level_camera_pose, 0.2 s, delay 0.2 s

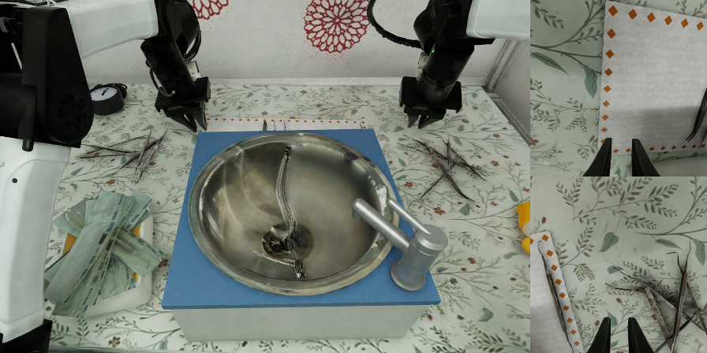R 306 407 547, 9 96 27, 97 -2 -25, 16. L -148 415 556, 19 98 10, 98 -19 3, 17. Camera 486, -1 72 70, 100 2 0
R576602387509596527597498475016 L463604389519598510598481503017

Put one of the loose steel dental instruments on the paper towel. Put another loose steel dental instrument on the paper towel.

R589599384510596524593500463015 L447599384508599509600491503016
